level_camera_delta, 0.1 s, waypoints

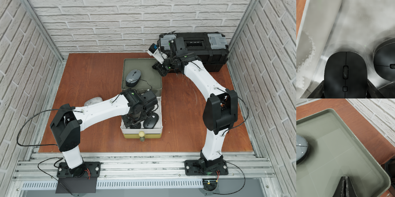R 24 686 597, -63 65 42, 54 -3 84, 0. L -85 803 349, -11 98 14, 90 4 43, 58. Camera 908, -1 86 51, 100 2 0

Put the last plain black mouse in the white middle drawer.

R494512492494497500500 L499501500499500500495
